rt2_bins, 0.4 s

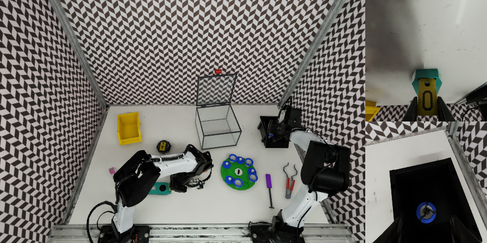R 476 -420 109, 68 -16 -72, -23 -97 0, 59. L 189 117 59, 1 44 -90, -100 6 2, 25. Camera -117 62 886, 63 1 -77, 0 -100 -1

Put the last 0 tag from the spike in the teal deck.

0 128 128 128 128 128 128 94 128 130 126 128 128 128 196
